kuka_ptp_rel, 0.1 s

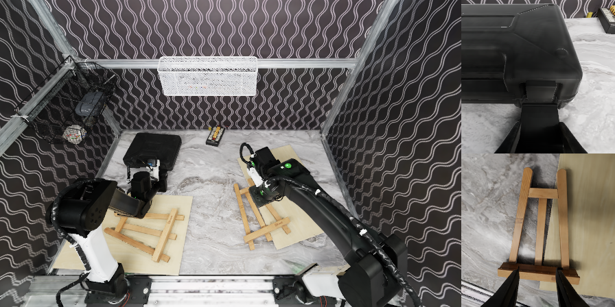R joints 29 81 72 -66 1 3, 260 -167 160, 23 11 -97, 43 -90 0, 40. L joints -7 112 34 51 -1 -1, 442 257 22, 89 -8 -46, -9 -100 1, 39. Camera -56 -62 800, 63 0 -78, 0 -100 0

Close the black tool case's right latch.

R: GRIP(39.9)
L: PTP_REL {A1 -0.03, A2 -1.65, A3 1.82, A4 -8.14, A5 -0.02, A6 -0.08}
L: GRIP(27.9)
